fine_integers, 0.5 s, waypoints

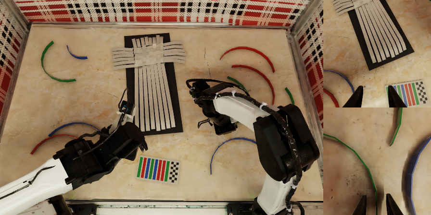R 297 -241 23, 4 -50 -86, -99 -13 3, 31. L 221 98 163, 60 -18 -78, -30 -95 -1, 35. Camera -2 8 859, 40 -1 -92, -1 -100 1
29687,-24132,2315,20530,-17878,5310,3070,22092,9780,16299,28420,-4391,10112,3497

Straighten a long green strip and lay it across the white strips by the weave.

29711,-23757,1626,20783,-17857,5438,1308,22092,9781,16298,28421,-4392,10112,3361
